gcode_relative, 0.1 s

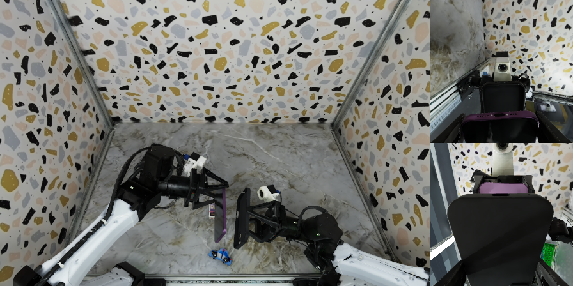R 124 -30 287, 12 96 25, -3 26 -97, 74. L 191 41 301, 3 -96 -27, 2 -27 96, 72. Camera -138 62 889, 65 -1 -76, 0 -100 1

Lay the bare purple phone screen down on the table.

T1 G91 G1 X0.0 Y0.0 Z0.0 A0.0 B0.0 C0.0 S62.7
T2 G91 G1 X1.7 Y1.9 Z-0.1 A0.0 B0.1 C0.4 S62.1
